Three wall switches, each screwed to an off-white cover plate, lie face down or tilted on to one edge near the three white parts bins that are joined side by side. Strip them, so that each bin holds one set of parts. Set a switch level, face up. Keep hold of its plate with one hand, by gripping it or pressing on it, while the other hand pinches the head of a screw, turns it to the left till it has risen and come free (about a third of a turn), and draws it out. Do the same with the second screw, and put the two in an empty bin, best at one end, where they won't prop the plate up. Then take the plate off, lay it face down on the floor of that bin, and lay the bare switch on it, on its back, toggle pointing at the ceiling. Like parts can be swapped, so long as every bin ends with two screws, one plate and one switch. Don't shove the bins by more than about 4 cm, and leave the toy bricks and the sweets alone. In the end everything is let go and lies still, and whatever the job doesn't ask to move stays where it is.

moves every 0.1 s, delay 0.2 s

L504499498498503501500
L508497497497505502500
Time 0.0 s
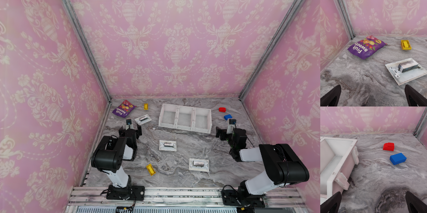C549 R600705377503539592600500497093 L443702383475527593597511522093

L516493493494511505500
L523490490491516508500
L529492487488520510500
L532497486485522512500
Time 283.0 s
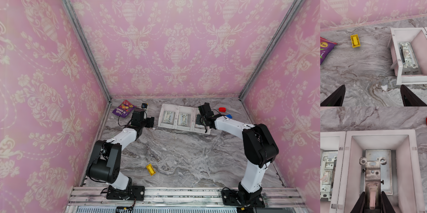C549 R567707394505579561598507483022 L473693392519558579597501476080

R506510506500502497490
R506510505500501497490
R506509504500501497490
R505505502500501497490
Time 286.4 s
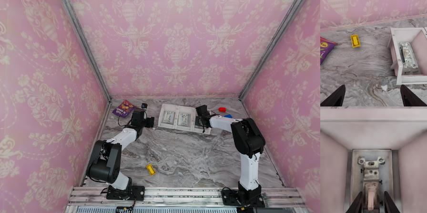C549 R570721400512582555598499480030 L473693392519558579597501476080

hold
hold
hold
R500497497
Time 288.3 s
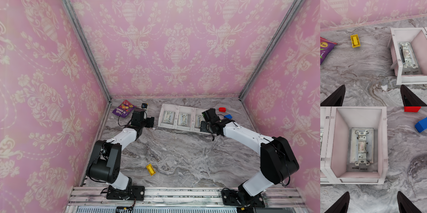C549 R573700373513583554598497481069 L473693392519558579597501476080

R507492486
R507494487
R506494489
R506494488
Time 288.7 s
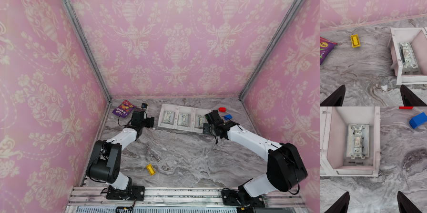C549 R575698368513584553598497481069 L473693392519558579597501476080

R506493489
R506493488
R505494491
R504496493
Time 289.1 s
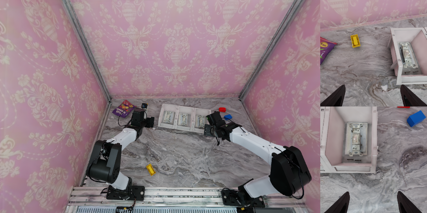C549 R577697366513583554598497481069 L473693392519558579597501476080

R503497495
R503497496
R503496496
R503496496
R502496497
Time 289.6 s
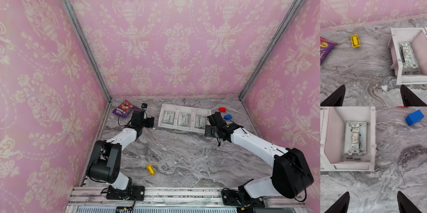C549 R577697365513583553598497481069 L473693392519558579597501476080

R501498499
hold
hold
hold
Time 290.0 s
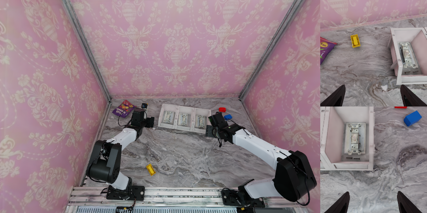C549 R578696364513583554598498481069 L473693392519558579597501476080

hold
hold
hold
hold
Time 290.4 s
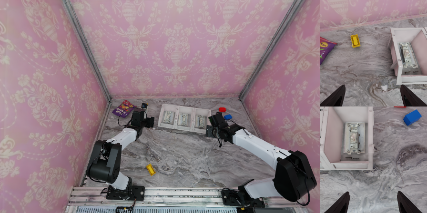C549 R578696364513583554598498480069 L473693392519558579597501476080

hold
hold
hold
hold
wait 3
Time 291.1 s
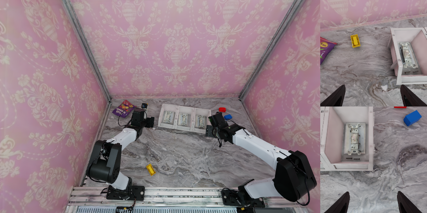C549 R578696364513583555598498480069 L473693392519558579597501476080

hold
hold
hold
hold
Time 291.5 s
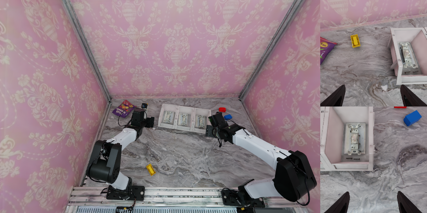C549 R578696364513583555598498480069 L473693392519558579597501476080

done
